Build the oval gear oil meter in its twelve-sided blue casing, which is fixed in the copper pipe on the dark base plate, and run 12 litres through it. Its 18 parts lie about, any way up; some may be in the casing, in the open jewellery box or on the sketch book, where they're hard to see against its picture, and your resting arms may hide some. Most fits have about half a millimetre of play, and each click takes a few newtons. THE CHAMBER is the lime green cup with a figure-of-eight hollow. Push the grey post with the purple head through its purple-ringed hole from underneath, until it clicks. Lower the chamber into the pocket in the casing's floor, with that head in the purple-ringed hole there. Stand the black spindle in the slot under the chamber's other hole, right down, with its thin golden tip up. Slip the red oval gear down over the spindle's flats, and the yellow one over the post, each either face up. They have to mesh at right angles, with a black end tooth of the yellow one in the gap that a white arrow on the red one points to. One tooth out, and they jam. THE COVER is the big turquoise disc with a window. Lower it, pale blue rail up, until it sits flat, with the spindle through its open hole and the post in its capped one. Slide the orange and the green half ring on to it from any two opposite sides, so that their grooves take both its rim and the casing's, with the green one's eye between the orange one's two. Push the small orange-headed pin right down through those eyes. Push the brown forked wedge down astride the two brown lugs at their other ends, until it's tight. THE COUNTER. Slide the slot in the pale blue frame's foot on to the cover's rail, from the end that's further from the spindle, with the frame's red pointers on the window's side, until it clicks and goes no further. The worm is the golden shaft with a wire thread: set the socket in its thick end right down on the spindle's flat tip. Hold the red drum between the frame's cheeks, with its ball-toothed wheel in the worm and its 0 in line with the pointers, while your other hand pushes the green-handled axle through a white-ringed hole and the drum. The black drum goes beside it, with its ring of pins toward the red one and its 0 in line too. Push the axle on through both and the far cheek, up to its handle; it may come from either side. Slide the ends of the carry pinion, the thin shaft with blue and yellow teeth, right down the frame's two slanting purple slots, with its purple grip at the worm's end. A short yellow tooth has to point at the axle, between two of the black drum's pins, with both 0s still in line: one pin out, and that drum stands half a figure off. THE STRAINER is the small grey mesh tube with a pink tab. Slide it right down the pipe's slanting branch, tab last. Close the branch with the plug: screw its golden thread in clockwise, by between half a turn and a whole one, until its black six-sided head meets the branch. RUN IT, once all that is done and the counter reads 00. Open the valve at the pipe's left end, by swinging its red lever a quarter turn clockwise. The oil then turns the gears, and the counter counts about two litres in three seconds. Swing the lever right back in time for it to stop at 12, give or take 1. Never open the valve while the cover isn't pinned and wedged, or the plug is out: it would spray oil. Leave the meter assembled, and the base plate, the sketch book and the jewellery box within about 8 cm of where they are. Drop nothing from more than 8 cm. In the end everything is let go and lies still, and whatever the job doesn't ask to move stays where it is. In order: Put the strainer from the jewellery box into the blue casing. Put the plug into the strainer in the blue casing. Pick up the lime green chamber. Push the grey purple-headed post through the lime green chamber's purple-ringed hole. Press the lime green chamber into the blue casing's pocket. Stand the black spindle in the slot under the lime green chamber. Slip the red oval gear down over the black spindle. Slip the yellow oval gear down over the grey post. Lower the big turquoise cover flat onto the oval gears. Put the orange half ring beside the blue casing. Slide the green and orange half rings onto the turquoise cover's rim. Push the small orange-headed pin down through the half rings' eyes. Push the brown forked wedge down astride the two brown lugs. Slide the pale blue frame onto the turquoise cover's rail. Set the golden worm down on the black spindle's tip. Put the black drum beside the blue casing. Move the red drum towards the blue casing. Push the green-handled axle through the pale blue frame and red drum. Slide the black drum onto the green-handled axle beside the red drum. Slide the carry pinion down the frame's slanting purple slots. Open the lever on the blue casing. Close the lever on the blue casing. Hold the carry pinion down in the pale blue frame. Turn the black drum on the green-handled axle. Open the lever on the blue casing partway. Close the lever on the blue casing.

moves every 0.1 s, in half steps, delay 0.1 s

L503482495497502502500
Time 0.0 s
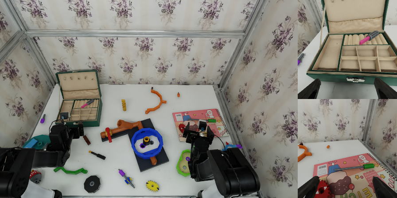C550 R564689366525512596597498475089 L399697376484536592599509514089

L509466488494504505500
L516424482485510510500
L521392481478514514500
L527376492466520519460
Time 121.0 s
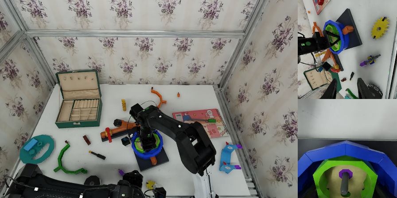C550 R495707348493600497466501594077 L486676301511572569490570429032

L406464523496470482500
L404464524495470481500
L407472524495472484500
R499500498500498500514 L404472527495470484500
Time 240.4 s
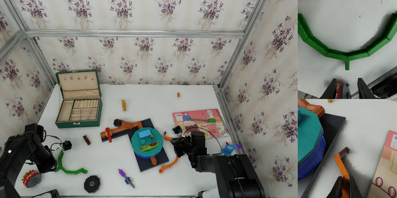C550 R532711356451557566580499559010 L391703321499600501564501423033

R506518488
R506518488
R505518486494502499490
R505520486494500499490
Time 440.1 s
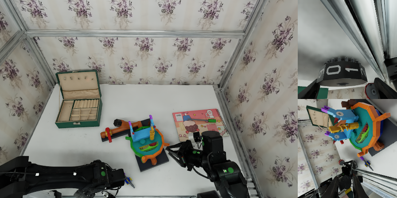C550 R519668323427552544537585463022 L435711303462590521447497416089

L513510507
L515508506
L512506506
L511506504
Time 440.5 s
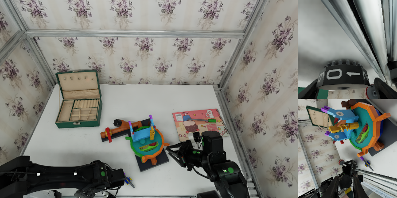C550 R519668323427552544537585463022 L435712304462590522446498416089

L511506504
L510504503
L507504502
L506502501
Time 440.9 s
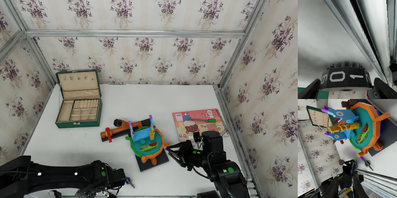C550 R519668323427552544537585463022 L436712304463590523446499416089

L503500500
hold
hold
hold
L500498500498500501478
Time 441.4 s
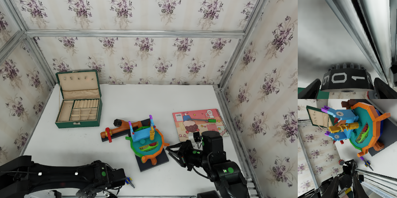C550 R519668323427552544537585463022 L436713304464590523446500416089

L500498500500500500478
L500498500500500500489
hold
hold
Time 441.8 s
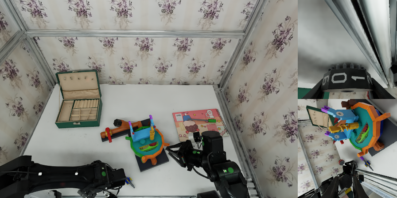C550 R519668323427552544537585463022 L436713304464590523446500416070

hold
L500498500500500500460
L500498500500500500460
L500498500499500498460
hold
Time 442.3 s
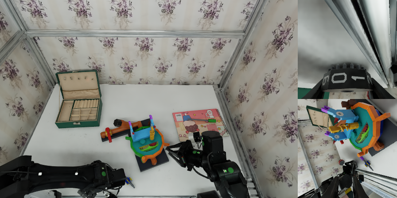C550 R519668323427552544537585463022 L436713304464590523446500416070

hold
hold
hold
hold
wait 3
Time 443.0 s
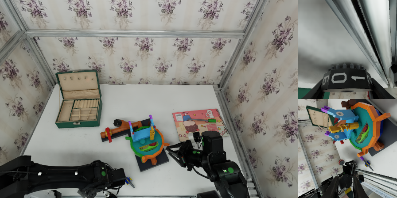C550 R519668323427552544537585463022 L436713304464590523446500416070

hold
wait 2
L499480498
L500460500
L501434502501498492490
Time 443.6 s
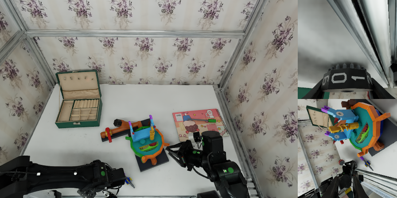C550 R519668323427552544537585463022 L436711304464591523446500416070

L502416503501496482490
L498402504499494473490
L495396507498492468490
L497404510497492464490
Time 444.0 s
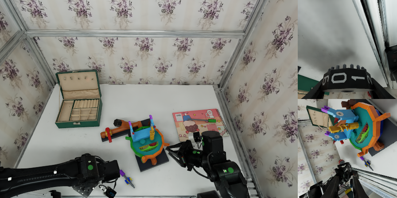C550 R519668323427552544537585463022 L437698306476594524449509414070

L500416513496492462490
L502434519495494461490
L509446524495496458490
L517462532497498454490
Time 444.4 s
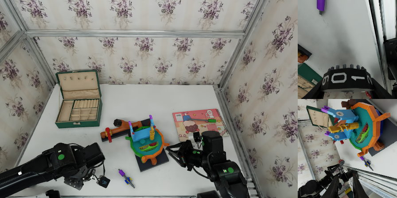C550 R519668323427552544537585463022 L435685309494597523460519410070

L526470536499500450490
L537482544502500445490
L542490551504502444490
L545504554506502442490
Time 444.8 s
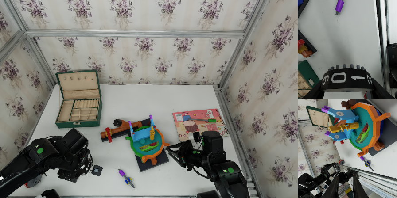C550 R519668323427552544537585463022 L433681314513597521473524407070

L544512557507504441490
L546518558509504440490
L547516563512504437490
L548518564515504438490
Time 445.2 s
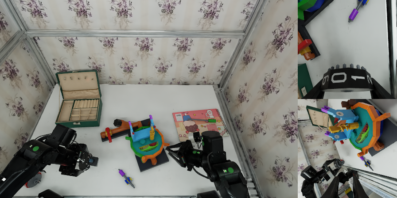C550 R519668323427552544537585463022 L433686320533592521487527405070

L546520565516502436490
L543522565518502435490
L541524565518500435490
L538520562519500437490
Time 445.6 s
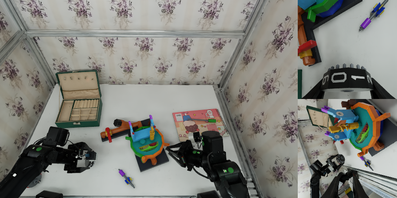C550 R519668323427552544537585463022 L435694326554581524501528404070

L537512557523502442490
L534498550523504451490
L529490543523502454490
L524488537521500458490
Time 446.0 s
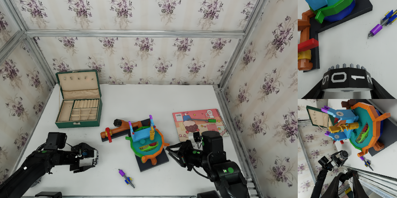C550 R519668323427552544537585463022 L437702331569567528511528405070

L521492530516500462490
L520492525514500466490
L519486524516502472490
L516488520515502473490
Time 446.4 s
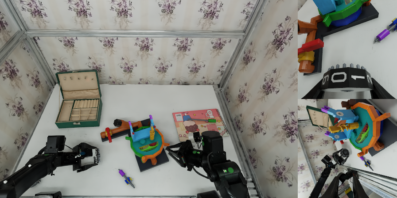C550 R519668323427552544537585463022 L438704333576556532518529406070

L514490517513502472490
L511494514511500469490
L511492511512500473490
L513482513512502480490
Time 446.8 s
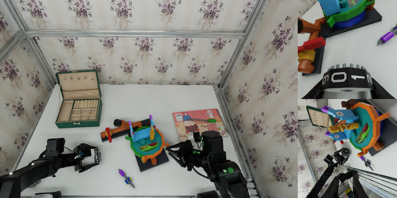C550 R519668323427552544537585463022 L438707334580549535524527407070

L513476513515504486490
L511476511513506487490
L511480507510506490490
L511484504507506489490
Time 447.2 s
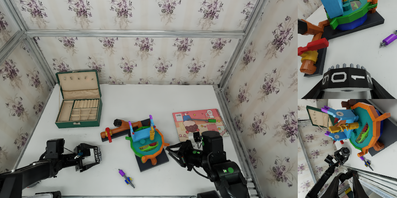C550 R519668323427552544537585463022 L439706335581545537525529408070

L510486503507506489490
L508488504507504492490
L506490501506504495490
L503494500
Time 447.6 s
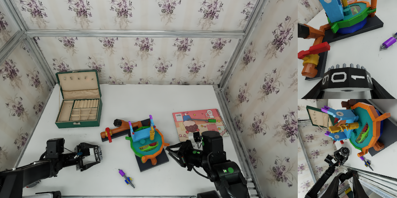C550 R519668323427552544537585463022 L440704336584541536525530408070

hold
hold
hold
L499504498
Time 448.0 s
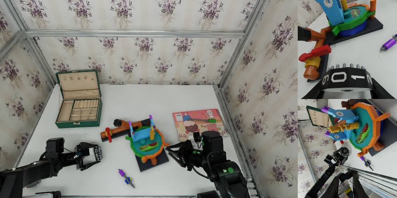C550 R519668323427552544537585463022 L440704336584540536524531408070

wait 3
L500508500
L502514499
L502514499
L501512502
L501510507502498503490
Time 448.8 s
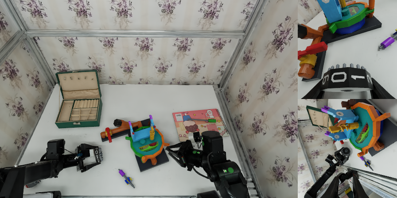C550 R519668323427552544537585463022 L440706335585540535524529408070

L499512508
L499514508
L498516507502496506490
L498514507502496506490
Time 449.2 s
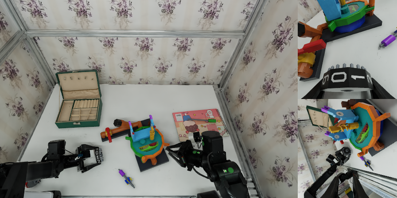C550 R519668323427552544537585463022 L440708335585540535524529408070

L499510508502496506490
L497508510501496504490
L497506510
L498504507
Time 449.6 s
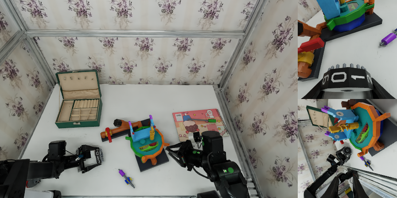C550 R519668323427552544537585463022 L440709335584541535524530408070

L498504507
L498504507
L497504505
L498502504
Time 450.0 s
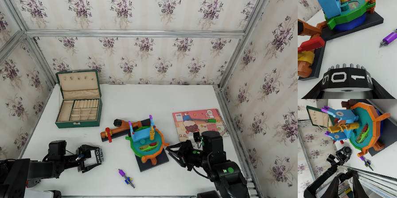C550 R519668323427552544537585463022 L440709335584541536525530408070

hold
hold
L498502501500500503514
L498502501500500503513
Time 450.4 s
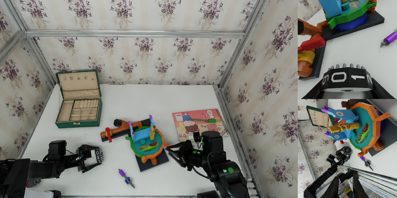C550 R519668323427552544537585463022 L440709336583541536525530408070

L498502501500500503511
hold
hold
L503496500
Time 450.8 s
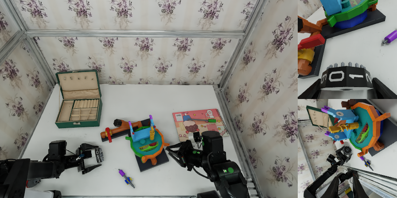C550 R519668323427552544537585463022 L440710336583543537526529408081

L486488495
L471478489503500498500
L459472484
L461472472499504493500
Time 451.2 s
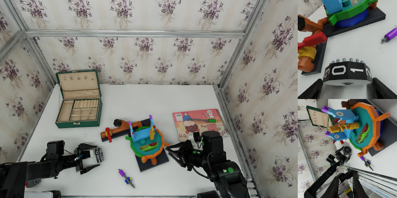C550 R519668323427552544537585463022 L437709336581544539526531409081

L469472463488498494500
L475468459479488496500
L474458457473476498500
L468460462467466500500
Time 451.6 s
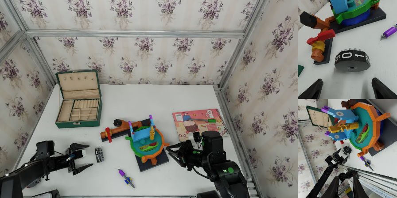C550 R519668323427552544537585463022 L430703334578545543531532410081

L461466467459460499508
L460474468453456499508
L458476469452452497500
L457476471455450497500
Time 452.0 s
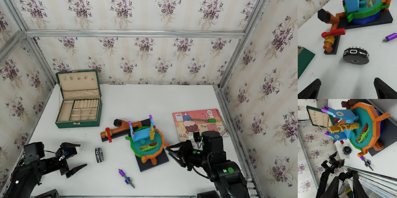C550 R519668323427552544537585463022 L424695331568552552546525415089

L453476473456448496500
L453478476459448496500
L453478479461446495500
L452480481463446496500
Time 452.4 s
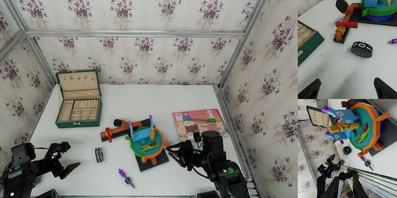C550 R519668323427552544537585463022 L416689328553561559565515426089

L452478484467444493500
L449478487469444493500
L447478488472442494500
L446478489474442493500
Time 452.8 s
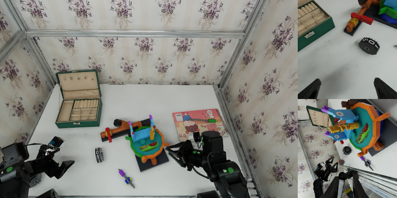C550 R519668323427552544537585463022 L410685326538569561582505443089

L447480491475442491500
L445482492475442491500
L444486493477442490500
L444488493479442489500
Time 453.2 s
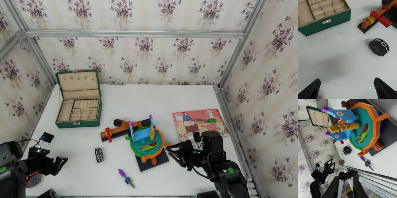C550 R519668323427552544537585463022 L402682325523575562594498466089

L443492492480442488500
L444492493480442488500
L443494492482442486500
L443496492482442484500
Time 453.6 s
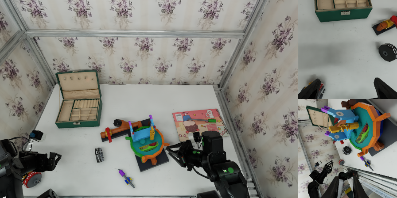C550 R519668323427552544537585463022 L395680324512580559599491492089

L443502489482442484500
L446504486484444482500
L448508485484444482500
L448508482484444480500
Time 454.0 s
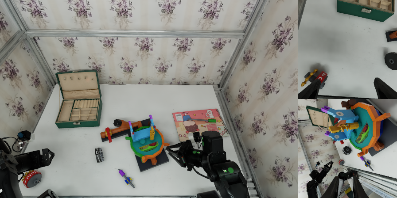C550 R519668323427552544537585463022 L388681322504585553597483520089

L448512479483446478500
L450516478483448478500
L453522473481450476500
L457524471481452476500
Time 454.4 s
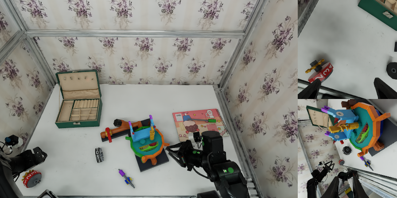C550 R519668323427552544537585463022 L381684319501589545586476545089

L457528465482454474500
L458532462482456474500
L463532463483460475500
L470528465483468478500
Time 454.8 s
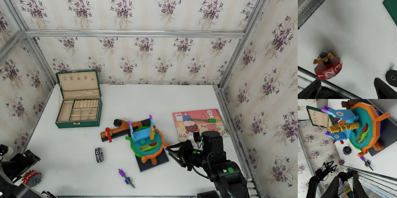C550 R519668323427552544537585463022 L374690314505593537569470566089

L477524470485474481500
L483516475489480486500
L487514480491484489500
L490512480491486489500
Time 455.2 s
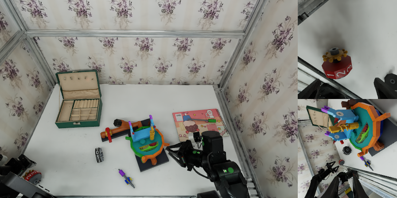C550 R519668323427552544537585463022 L371694310510594532558468575089

L491512482491486489500
L491512482491486489500
L493508485494490492500
L493508485494490492500
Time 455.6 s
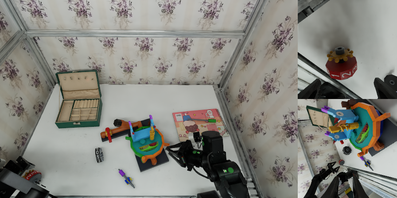C550 R519668323427552544537585463022 L370696308513595530553468579089

L493510485493490491500
L495508487492490493500
L496504488493492495500
L495500491495494497500
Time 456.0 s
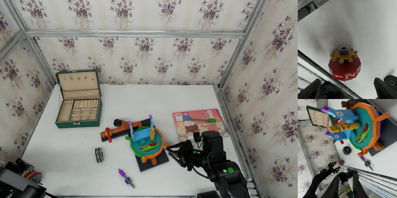C550 R519668323427552544537585463022 L369697307515595528550468581089

L497500492498494497500
L497500492498494497500
L498500494498494497500
L499500496498496497500
